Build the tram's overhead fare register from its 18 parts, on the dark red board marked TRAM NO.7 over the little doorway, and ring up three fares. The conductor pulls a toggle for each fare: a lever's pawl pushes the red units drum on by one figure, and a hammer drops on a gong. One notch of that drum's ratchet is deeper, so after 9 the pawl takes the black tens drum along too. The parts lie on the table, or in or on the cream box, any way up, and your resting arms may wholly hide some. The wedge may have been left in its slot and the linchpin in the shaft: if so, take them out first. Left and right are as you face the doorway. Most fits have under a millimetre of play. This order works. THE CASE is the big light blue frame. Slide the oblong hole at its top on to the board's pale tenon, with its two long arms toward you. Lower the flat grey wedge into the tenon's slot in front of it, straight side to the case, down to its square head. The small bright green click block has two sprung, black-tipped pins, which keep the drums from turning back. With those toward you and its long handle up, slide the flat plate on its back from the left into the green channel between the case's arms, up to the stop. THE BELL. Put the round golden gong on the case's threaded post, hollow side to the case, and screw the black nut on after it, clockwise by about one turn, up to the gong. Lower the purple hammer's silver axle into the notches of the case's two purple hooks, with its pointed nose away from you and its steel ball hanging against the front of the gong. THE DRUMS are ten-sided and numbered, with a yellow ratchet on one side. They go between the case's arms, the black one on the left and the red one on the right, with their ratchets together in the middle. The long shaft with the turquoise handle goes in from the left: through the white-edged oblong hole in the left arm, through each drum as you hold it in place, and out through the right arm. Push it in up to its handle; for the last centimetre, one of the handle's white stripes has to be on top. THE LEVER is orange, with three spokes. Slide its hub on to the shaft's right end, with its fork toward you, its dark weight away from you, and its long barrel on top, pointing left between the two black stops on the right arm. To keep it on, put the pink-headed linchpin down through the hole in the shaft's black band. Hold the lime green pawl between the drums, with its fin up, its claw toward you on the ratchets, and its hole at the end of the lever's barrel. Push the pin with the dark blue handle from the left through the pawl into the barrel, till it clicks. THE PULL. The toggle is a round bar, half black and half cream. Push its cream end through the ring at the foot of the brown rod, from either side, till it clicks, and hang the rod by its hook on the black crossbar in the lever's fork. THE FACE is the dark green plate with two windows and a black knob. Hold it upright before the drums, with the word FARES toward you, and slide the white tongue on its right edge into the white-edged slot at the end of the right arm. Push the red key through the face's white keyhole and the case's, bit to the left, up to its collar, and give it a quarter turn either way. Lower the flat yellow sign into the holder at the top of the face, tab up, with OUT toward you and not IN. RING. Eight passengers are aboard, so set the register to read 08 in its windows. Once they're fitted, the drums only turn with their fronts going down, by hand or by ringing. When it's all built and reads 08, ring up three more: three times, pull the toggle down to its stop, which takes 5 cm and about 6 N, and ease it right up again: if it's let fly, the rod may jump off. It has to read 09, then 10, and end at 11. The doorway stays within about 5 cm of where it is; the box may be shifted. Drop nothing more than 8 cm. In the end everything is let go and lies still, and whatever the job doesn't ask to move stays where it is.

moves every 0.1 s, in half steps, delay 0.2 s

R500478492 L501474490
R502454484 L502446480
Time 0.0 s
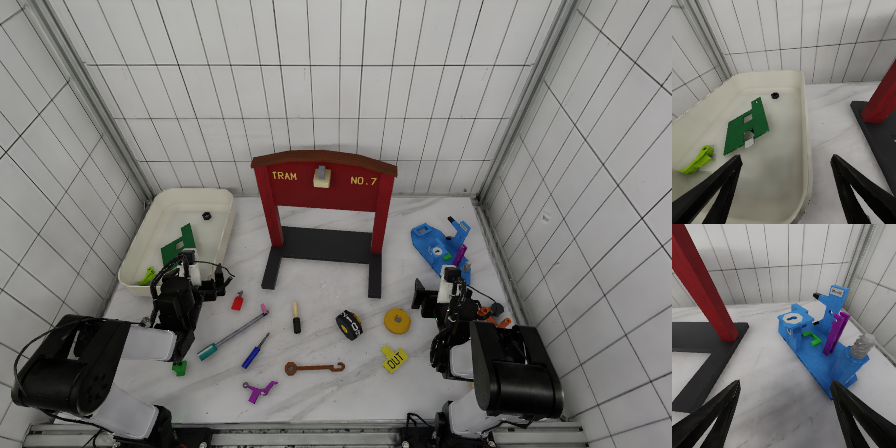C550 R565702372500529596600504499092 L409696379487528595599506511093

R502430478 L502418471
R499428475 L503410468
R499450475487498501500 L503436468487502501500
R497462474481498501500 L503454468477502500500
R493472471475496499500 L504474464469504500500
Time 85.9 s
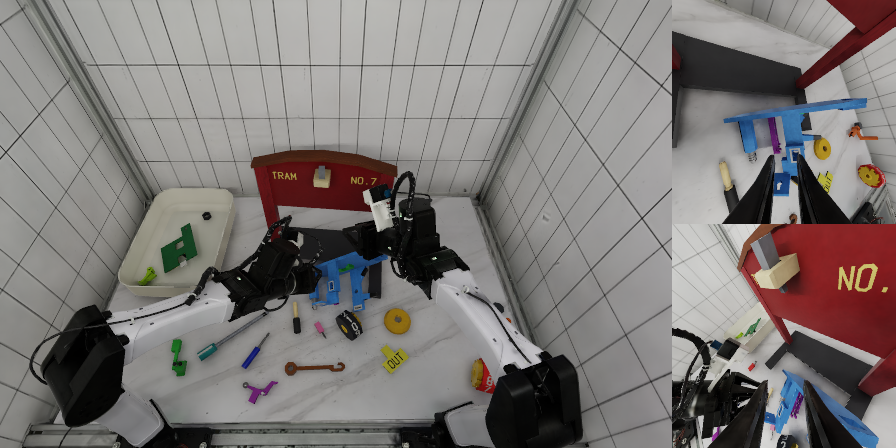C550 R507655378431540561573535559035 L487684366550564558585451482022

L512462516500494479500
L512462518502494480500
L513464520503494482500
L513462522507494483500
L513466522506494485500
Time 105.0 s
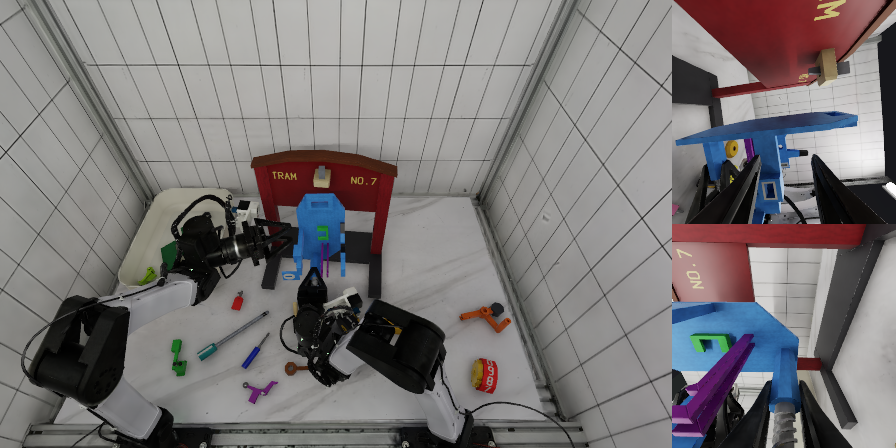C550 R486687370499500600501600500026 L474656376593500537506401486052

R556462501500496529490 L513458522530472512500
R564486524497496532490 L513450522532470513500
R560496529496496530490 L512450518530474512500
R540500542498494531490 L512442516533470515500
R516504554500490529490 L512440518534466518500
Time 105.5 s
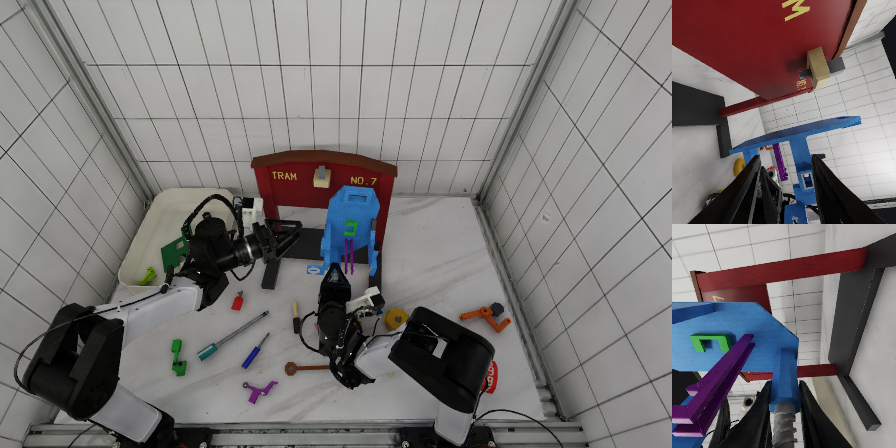C550 R500679368502499600486599501026 L478654377587502549518405474052

R503510557501488525490 L515436514538462521500
R497514557500490521490 L511434513539460523500
R483498537503488518490 L504436514538458527500
R480480519508490517490 L498438514536456529500
R483474510508492515490 L496440513533456530500
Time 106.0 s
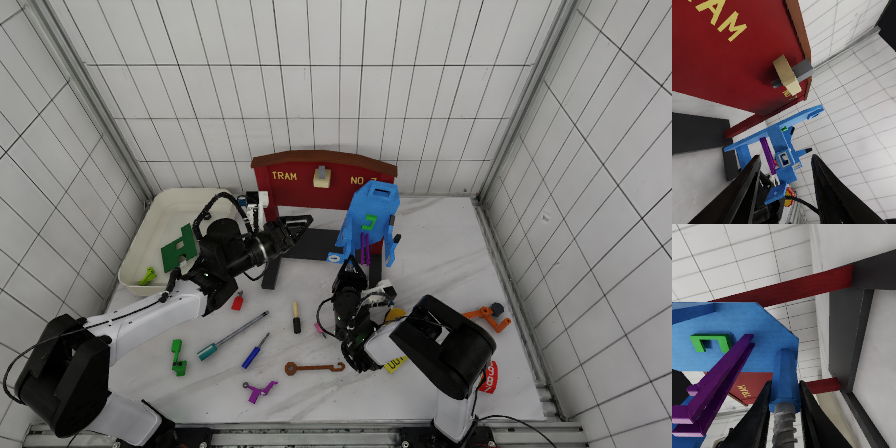C550 R506684378502503600477597497026 L483646377578502563534415460052

R488474507506494514490 L493442510533456532500
R490476507507496512490 L491444510530456533500
R490476507505496512490 L489444511530456533500
R492478506506498510490 L488446513528456535500
R497486503504498507490 L487448515527456537500
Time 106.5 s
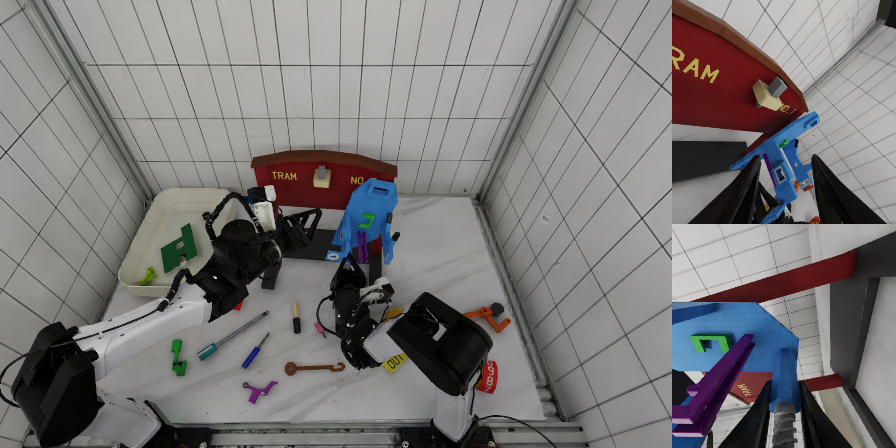C550 R505684379498502600474597497026 L486639377562502578558432456052

R501490502 L488454520525456538500
R502494501 L491464525520458539500
L495480532515458542500
L501492535512458545500
L502498538510460544500
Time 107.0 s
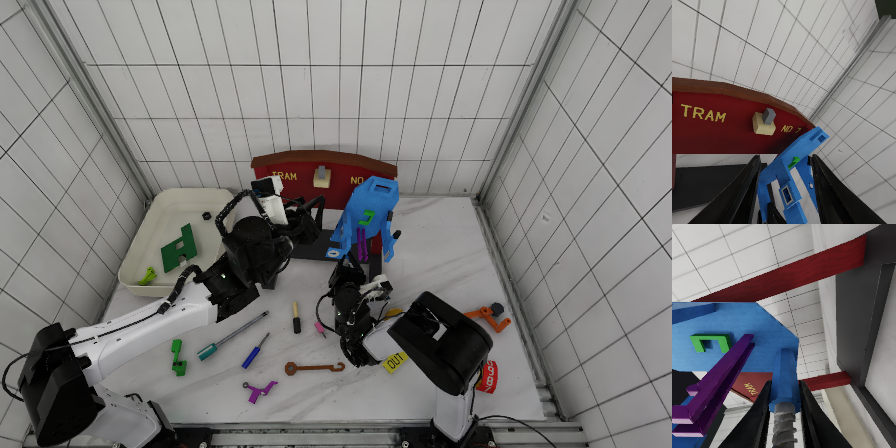C550 R504682380497500600470596499026 L486629378543498590579453461052

L504498538509462544500
L502500538508464540500
L503500534506466537500
L504504532505470533500
L504506530502474530500
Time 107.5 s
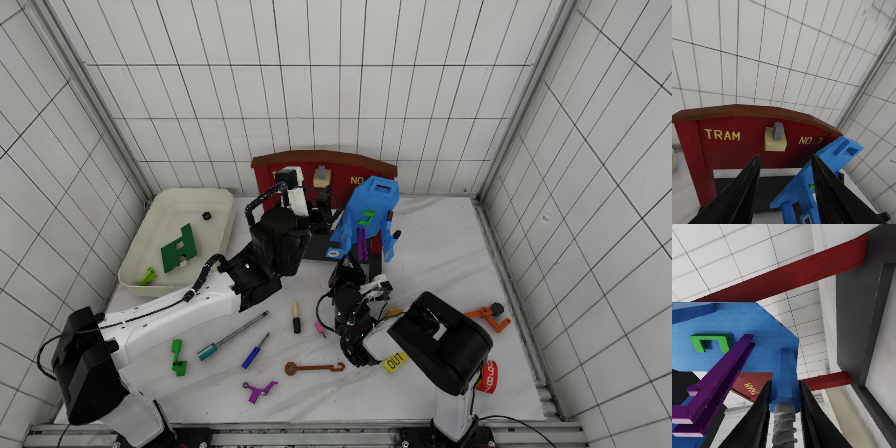C550 R504682380497500600470595499026 L488627383525499597593474475052

L502506523500482521500
L503506519501486519500
L505506518500486516500
L509506519500488515500
L511508520500488515500
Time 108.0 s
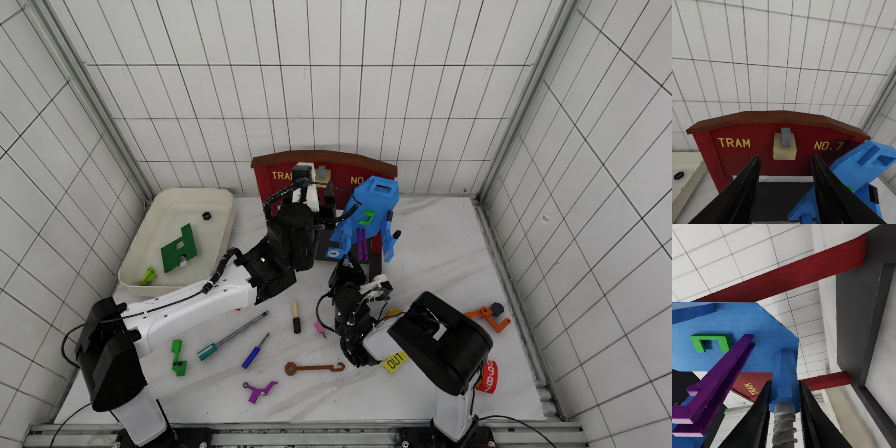C550 R504682380497500600470595499026 L488628388512499599599491488052

L511510520500488515500
L510508515499490512500
L509504511500494508500
L507502506
L507500506
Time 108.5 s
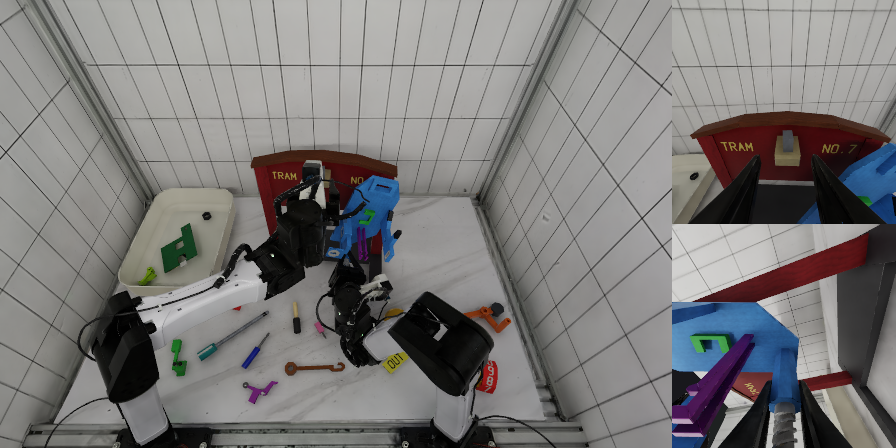C550 R504681380497500600470595499026 L489629391506500600600498494052

L509500505
L509500505
L507504504
L505506504
L504506501
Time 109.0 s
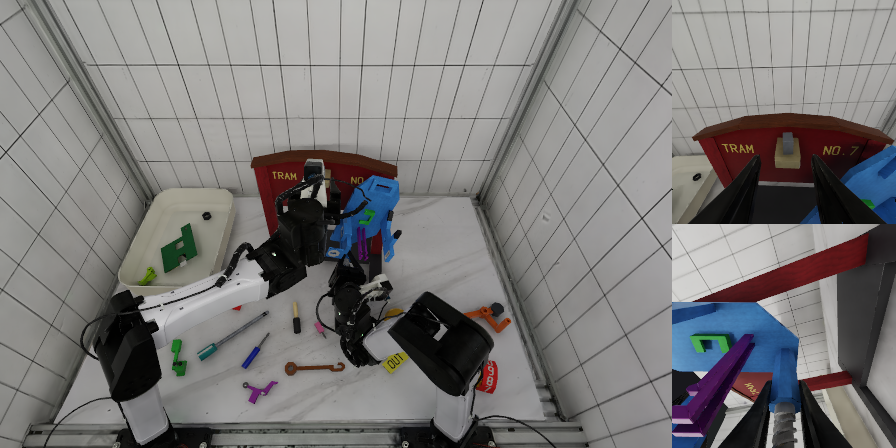C550 R504681380497500600470595499026 L489628391504499600600499495052

hold
hold
hold
hold
L499500512501498498482
L497500526502496499482
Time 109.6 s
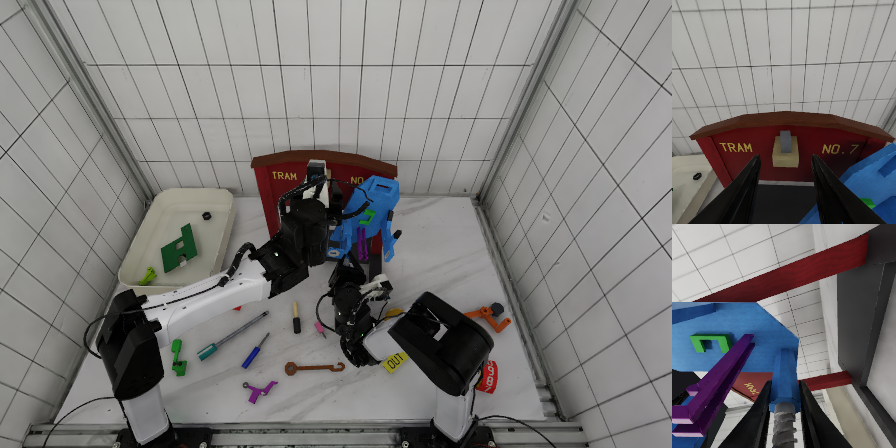C550 R504681380497500600470595499026 L490629391504500600600500496052

L499502535502496499489
L498506537504496499500
L494500538
L491494533
L492488523
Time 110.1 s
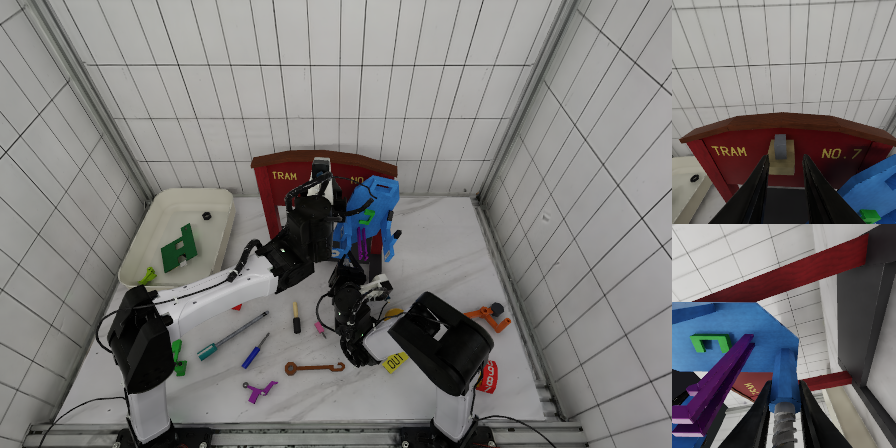C550 R504681380497500600470595499026 L492631395503500600600501497034

L492486521
L496488522
L497492524
L497498526
L499500525
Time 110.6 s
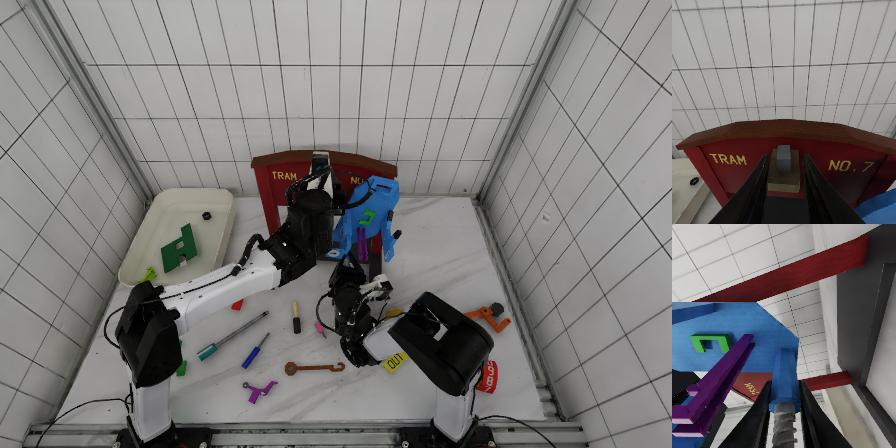C550 R504681380497500600470595499026 L491630398501499600600500499034

L498500520
L498500514
L497502510
L497502510
L497502510
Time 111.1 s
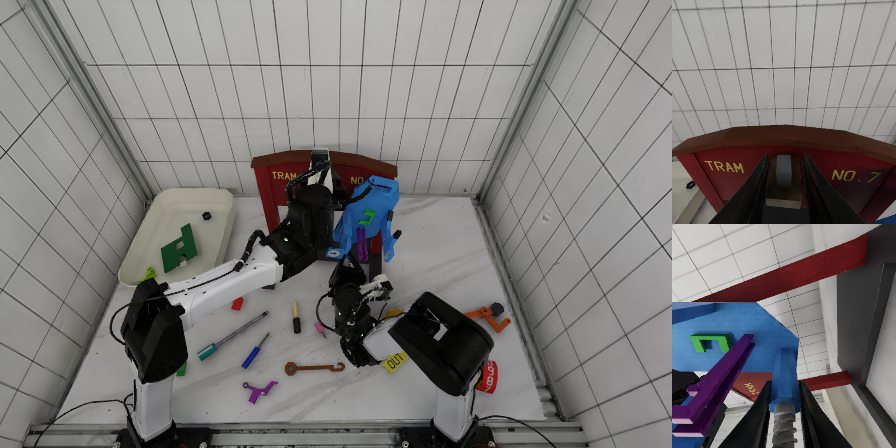C550 R504681380497500600470595499026 L491629401501498600600499499034

L498504508
L501502504
hold
hold
hold
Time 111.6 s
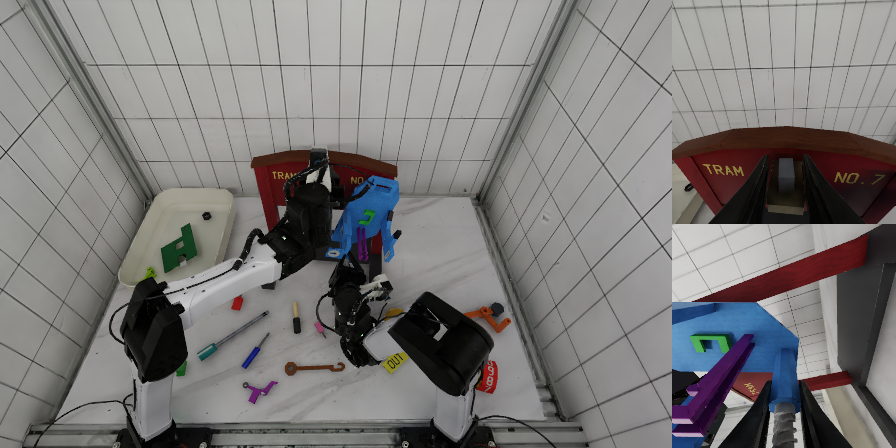C550 R504681380497500600470595499026 L490629402502498600600499498034

hold
hold
L498498499500498500466
L498500499500498500466
L500500500500500500487
L501500498500500500488
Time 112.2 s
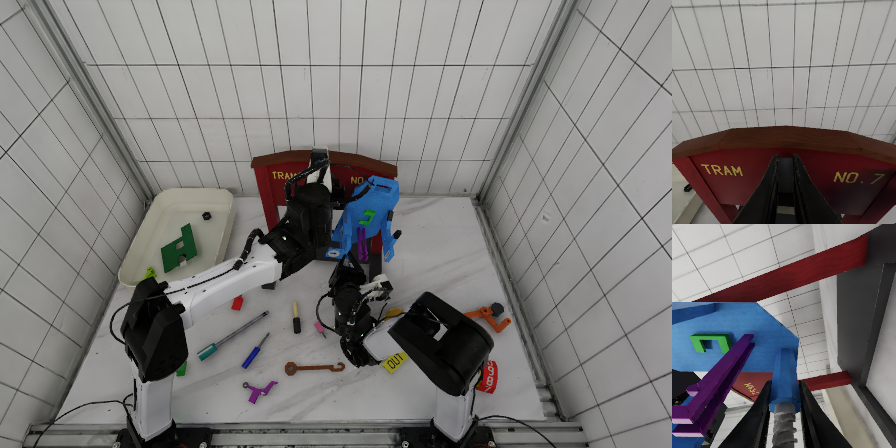C550 R504681380497500600470595499026 L491629402502498600600500498013

L501500498500500500488
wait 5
L500498500
L500496500
L500492500
L500490500
L498478499
L498466499
L499456498
L499446498
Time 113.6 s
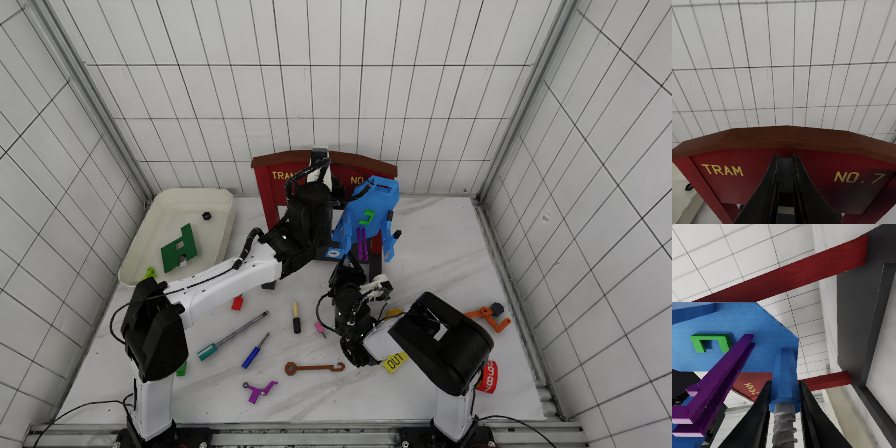C550 R504681380497500600470595499026 L491629402502499600600500498013

L497434497507500498490
L495424496509500496490
L495414495512500495490
L495402495514500494490
L494392492519502493490
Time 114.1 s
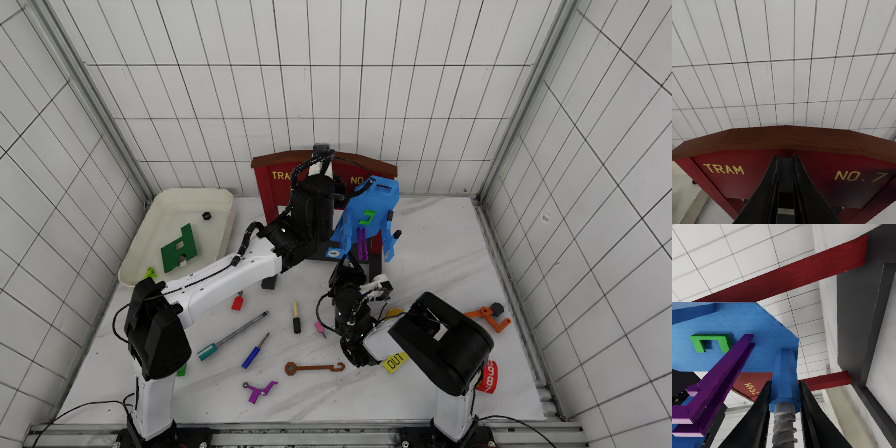C550 R504681380497500600470595499026 L491629403501506600600503499013

L492380492522502489490
L493370490526502489490
L493360490528502487490
L491360489531502484490
L489360489532502482490
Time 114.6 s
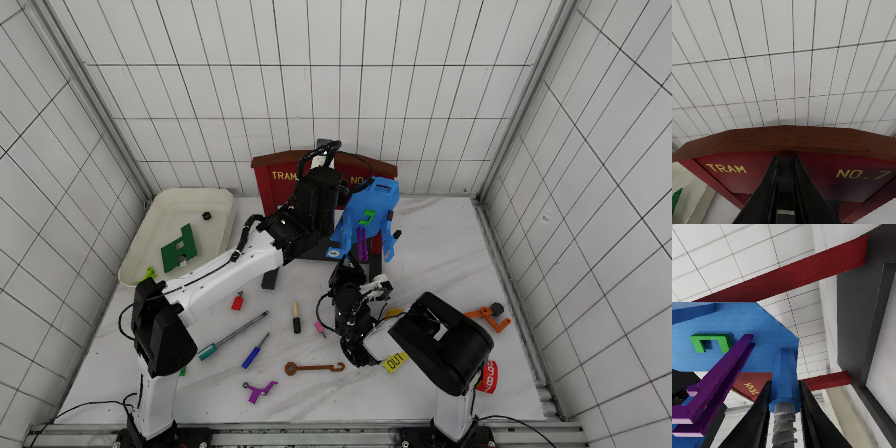C550 R504681380497500600470595499026 L491629404500512599600507500013

L489360487534502481490
L489360487535502479490
L487360488537502477490
L487360488537502477490
L489360489537502477490
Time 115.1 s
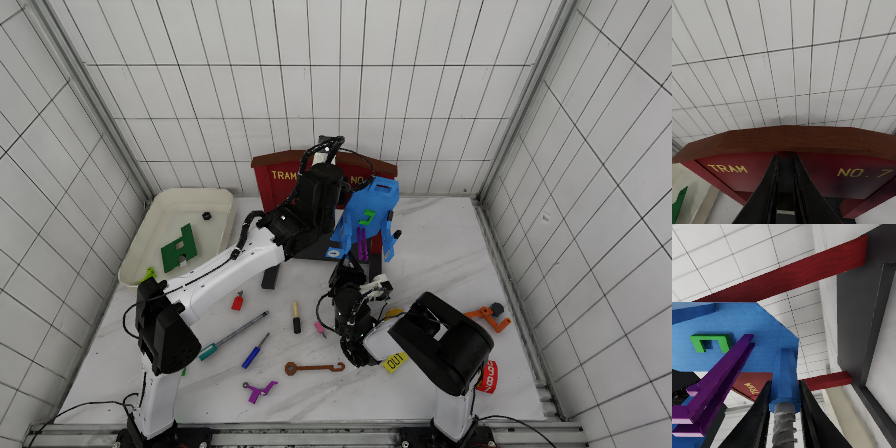C550 R504681380497500600470595499026 L491629404499515599600509499013

L489360487537502477490
L489360487537502477490
L489360487537502477490
L489360489537502477490
L487360488537502477490
L487360488537502477490
L500500500500500500490
hold
L500496500
L502494501
L502494501
L502494501
L502494501
L502494499
L504494499
L502494499
R507472491501504502490 L502494501
R515442483503508505490 L502494501
R527406487508510502490 L502494501
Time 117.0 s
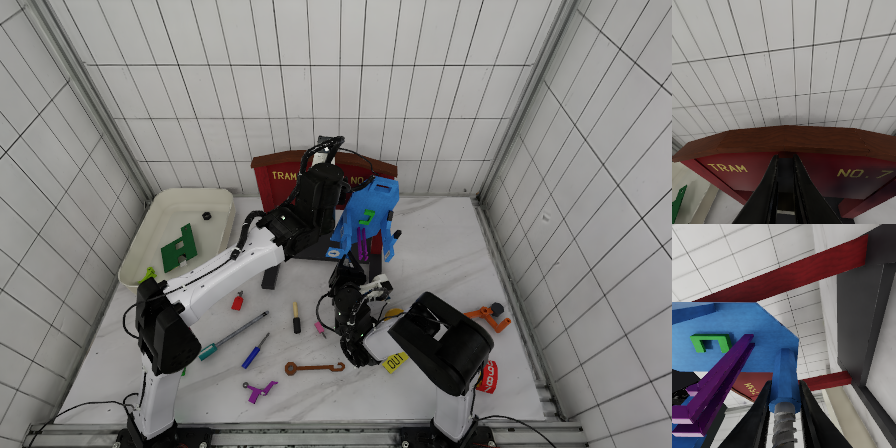C550 R504681380497500600470595499026 L491629404499515599600508500013

R531392494511510497490 L502494501
R529400506512508487490 L502494501
R525404515512508478490 L502494499
R529402516513508477490 L502494499
R526398511513506475490 L502496501
